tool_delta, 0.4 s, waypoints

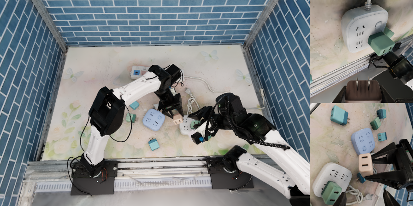R 168 713 289, -65 70 30, -46 -67 58, 48. L 112 775 340, 50 75 -45, 86 -50 12, 40. Camera 901, 1 89 46, 100 -1 0

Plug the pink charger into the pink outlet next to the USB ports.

R513498511503507486499 L486511507493493500460
